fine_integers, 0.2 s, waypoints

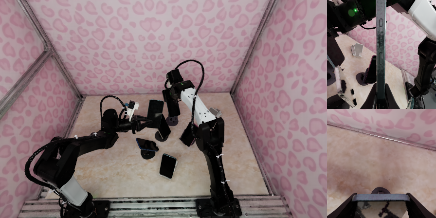R 552 -106 190, 57 17 -80, 28 -96 -1, 72. L 341 10 230, 18 -98 -2, -84 -16 51, 8. Camera -120 -64 882, 64 1 -77, -1 -100 -2
55159,-10552,18987,-28633,-4062,-9525,7179,34147,953,23016,15206,-6928,9309,787

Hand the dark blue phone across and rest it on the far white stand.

55850,-10463,18161,-28671,-3108,-9946,6124,34146,956,23007,15211,-6923,9303,0
